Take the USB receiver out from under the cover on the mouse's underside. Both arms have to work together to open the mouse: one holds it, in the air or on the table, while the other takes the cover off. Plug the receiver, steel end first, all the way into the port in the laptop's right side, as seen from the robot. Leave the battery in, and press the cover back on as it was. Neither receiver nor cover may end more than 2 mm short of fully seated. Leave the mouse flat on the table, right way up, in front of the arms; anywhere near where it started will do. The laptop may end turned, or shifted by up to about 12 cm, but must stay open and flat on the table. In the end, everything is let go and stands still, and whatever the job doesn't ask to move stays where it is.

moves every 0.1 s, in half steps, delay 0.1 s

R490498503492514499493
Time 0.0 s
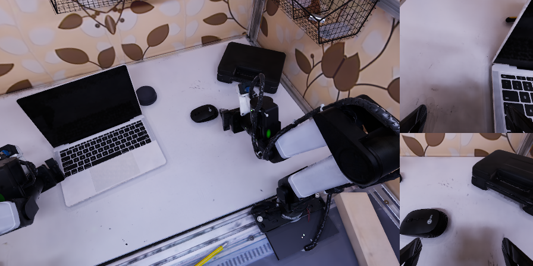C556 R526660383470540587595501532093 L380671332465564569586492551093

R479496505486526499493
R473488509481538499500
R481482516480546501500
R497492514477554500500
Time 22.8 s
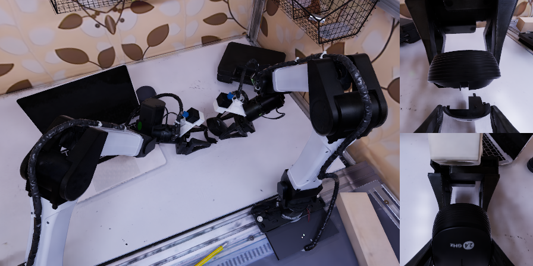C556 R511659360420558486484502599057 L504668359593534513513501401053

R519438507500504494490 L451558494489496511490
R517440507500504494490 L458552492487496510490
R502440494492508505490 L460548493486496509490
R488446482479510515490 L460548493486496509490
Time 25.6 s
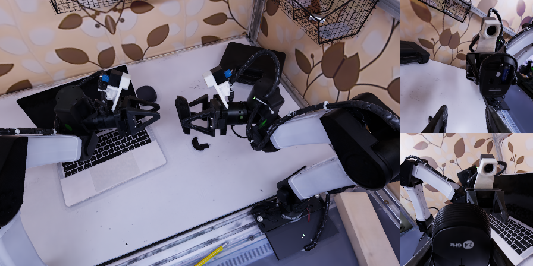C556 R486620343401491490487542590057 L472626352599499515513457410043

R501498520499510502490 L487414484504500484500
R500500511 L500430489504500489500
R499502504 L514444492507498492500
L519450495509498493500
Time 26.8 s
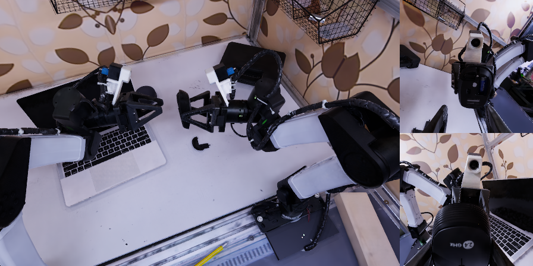C556 R487619347401489496492542590057 L475619351599493512507452413043

L504450506515492495500
L505450504515494495500
L505454504512494496500
L504468501510496497500
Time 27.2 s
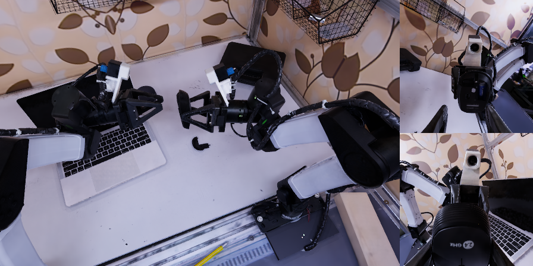C556 R487619346401489496492542590057 L475615351599491514509455411043

L501488503
hold
L499506502
L500506500
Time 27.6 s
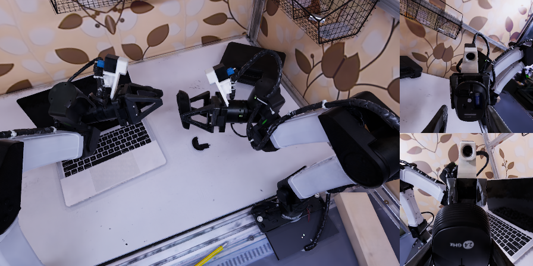C556 R487619346401489495491542590057 L475613351598490515510458410043

L500506500
L500506500
L500506500
L500506500
L500506500
L500506500
L500504500
L512506502500500500495
L524506505500498500495
L531506508503498499494
L536506512503496499494
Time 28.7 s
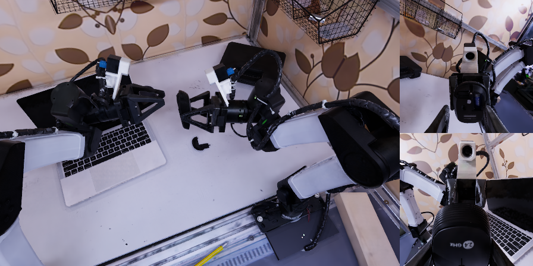C556 R487619346401489495491542590057 L478613351598490514509458410037

L528506515503494499494
L524506516501494498494
L518506515500496500494
L516504515500496500494
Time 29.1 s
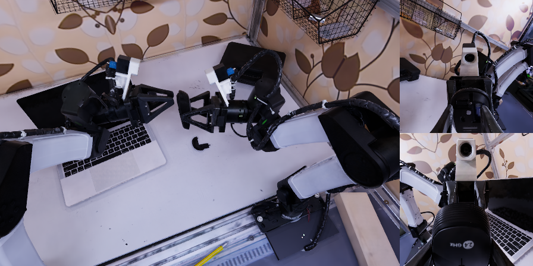C556 R487619346401489495491542590057 L482613352598490515510459409029

L516502513498498499494
L517504511498498499494
L518504509
L518504509
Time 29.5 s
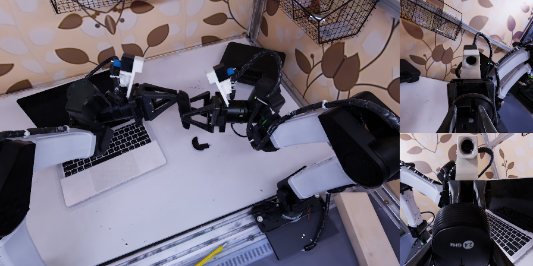C556 R487619346401489495491542590057 L484613353598489516510460409021

L517504507
L511504504
L510504502
L510504502
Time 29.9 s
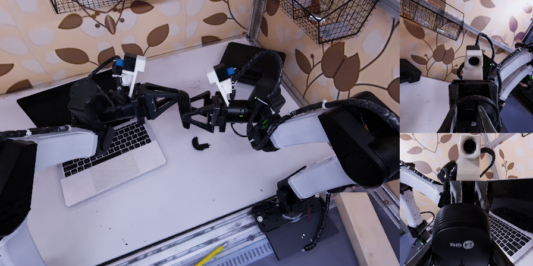C556 R487619346401489496491542590057 L485613354598490517511459409020

L510504502
L510504502
L508504501500500500495
L509504499500500500495
L507504498500500500494
R499498497 L507502498500502500494
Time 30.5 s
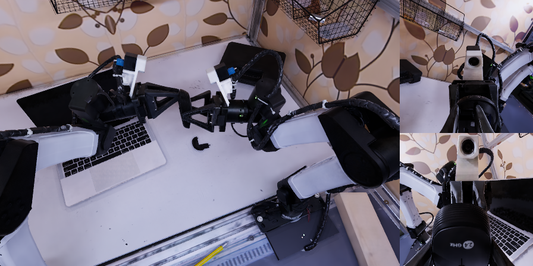C556 R487619347401489497493542590057 L485613354598489517512459409015

R499498497 L506502496500502500495
R498498495 L506502496500502500495
R498498495 L507502494500502500495
R498498495 L507502494500502500495
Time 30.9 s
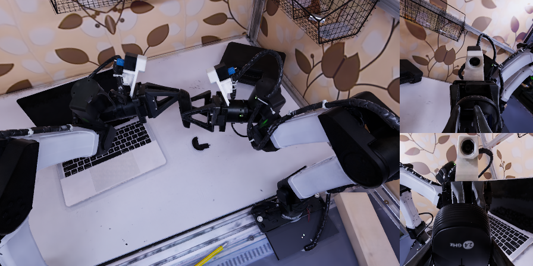C556 R487619347401489497493542590057 L485613355598489518512459409013

R498498495 L497502492500502500507
R498498495 L487502490
R498498495 L478504489
R500498496 L470506488
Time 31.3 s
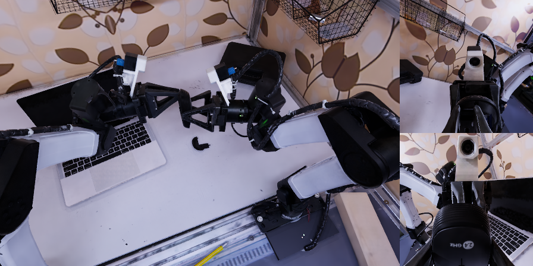C556 R487619347401489497493543590057 L485613354598489518512460409013

L462506487
L453506488
R501496503 L456504492
R502494505 L454502491
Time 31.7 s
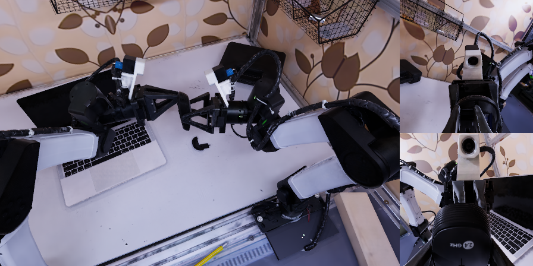C556 R486620345401490494490543590057 L485614353598489517511460409013

R503492510504506501490 L451502494
R503492510504506501490 L446502494
R503492510504506501490 L446502494
R503494510504506501490 L449500493
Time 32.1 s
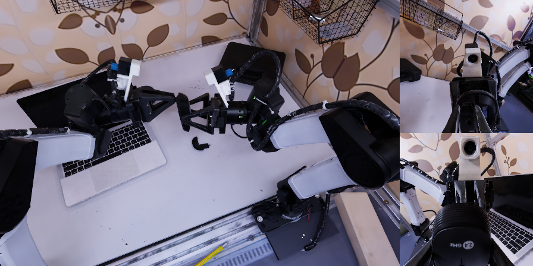C556 R486620345401491494490544589057 L482614352598489516510460409013

R502494507 L451500494
R502494507 L455500493
R500496504 L462498494
R500500504 L467496496
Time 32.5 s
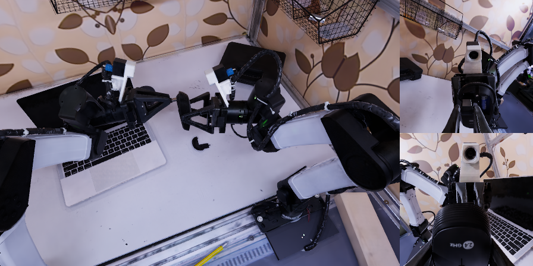C556 R487619345401490495491542590057 L479615352598489516510460409013

R500500504 L467496496
R500500504 L469496497
L469496497
L473494498
